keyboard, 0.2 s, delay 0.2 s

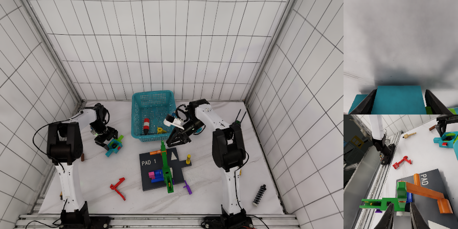R -8 703 425, -79 43 -43, -19 50 84, 22. L -333 865 516, 24 96 -12, 49 -1 87, 64. Camera 886, 0 76 65, 100 0 0

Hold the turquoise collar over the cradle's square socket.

R> x1 L> f1 x14
